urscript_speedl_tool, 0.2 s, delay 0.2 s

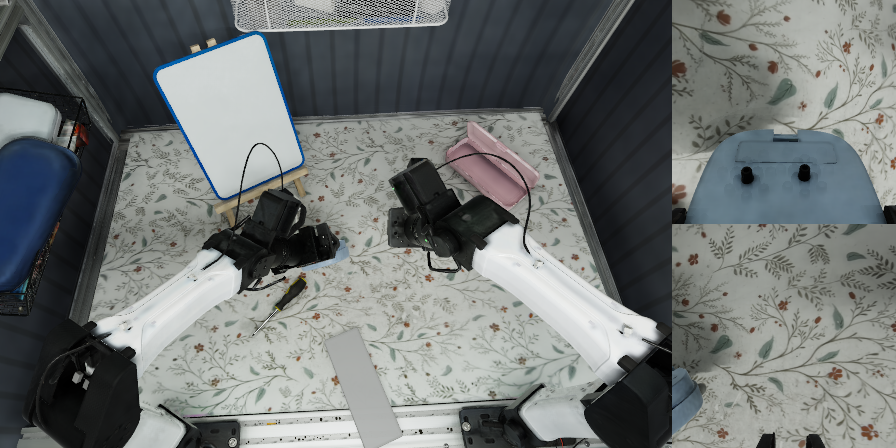R 115 665 330, -14 87 47, 99 13 5, 13. L -56 731 313, 44 82 37, 87 -50 6, 88. Camera 836, -2 89 45, 100 2 0

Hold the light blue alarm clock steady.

speedl(in_tool([0.000, 0.000, 0.000, 0.00, 0.00, 0.00]), a=5) # right
rq_move(221) # right
speedl(in_tool([0.013, -0.050, 0.006, -0.28, 0.19, 0.55]), a=5) # left
rq_move(52) # left
